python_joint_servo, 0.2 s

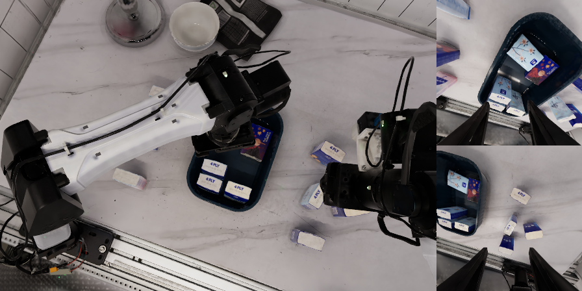R joints 20 88 83 -77 -5 8, 270 -187 185, 11 14 -98, 24 -96 -11, 64. L joints -42 117 106 -81 3 -73, 282 44 124, -6 -2 -100, 51 -86 -2, 61. Camera 145 0 751, 20 7 -98, 34 -94 0
right.servo_j([0.355, 1.531, 1.448, -1.337, -0.093, 0.133])
right.gripper.move(0.064)
left.servo_j([-0.727, 2.050, 1.852, -1.416, 0.050, -1.269])
left.gripper.move(0.061)

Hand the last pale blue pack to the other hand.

right.gripper.move(0.065)
left.servo_j([-0.692, 2.099, 1.943, -1.451, 0.040, -1.505])
left.gripper.move(0.062)
